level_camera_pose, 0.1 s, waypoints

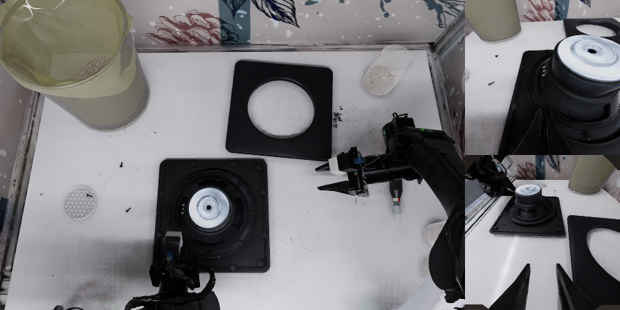R 196 751 187, -88 48 -5, -6 0 100, 41. L -128 792 46, 1 53 85, 100 2 -2, 7. Camera 848, -1 95 31, 100 1 0
R549688297412548495494500600041 L468698261501553585600502498007

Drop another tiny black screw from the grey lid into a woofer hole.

R549687297412548495495501600040 L467701261501555583600503497000
